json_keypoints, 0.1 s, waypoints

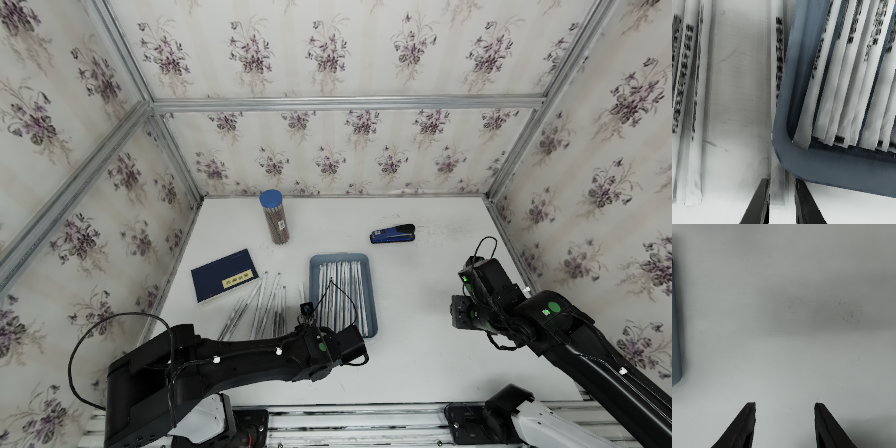R 204 -245 165, 46 -4 -89, -9 -100 0, 39. L 161 106 35, 40 10 -91, 22 -98 -1, 17. Camera -60 51 789, 65 -1 -76, -2 -100 0
{"right": {"points": [148.4, -239.8, 271.8, 206.2, -215.2, 165.3, 200.9, -274.4, 165.3]}, "left": {"points": [113.0, 94.2, 144.0, 165.3, 88.5, 34.6, 157.4, 124.1, 35.0]}}

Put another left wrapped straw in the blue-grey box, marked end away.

{"right": {"points": [148.8, -239.7, 272.2, 206.7, -215.4, 165.7, 200.9, -275.2, 165.8]}, "left": {"points": [111.5, 95.5, 141.8, 164.0, 85.7, 32.1, 154.5, 128.8, 32.6]}}
